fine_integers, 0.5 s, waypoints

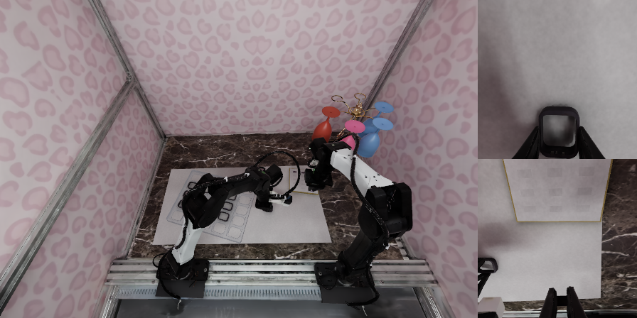R 308 -221 118, -4 9 -100, -13 -99 -8, 12. L 265 -36 23, -7 -22 -97, -98 17 4, 37. Camera -117 36 887, 60 6 -79, 4 -100 -5
30822,-22056,11837,-30515,2015,750,1237,26534,-3639,2315,18910,-22439,1808,3714

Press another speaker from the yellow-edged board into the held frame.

30822,-22056,11837,-30515,2015,750,0,26843,-4370,2553,18679,-22408,2213,3334
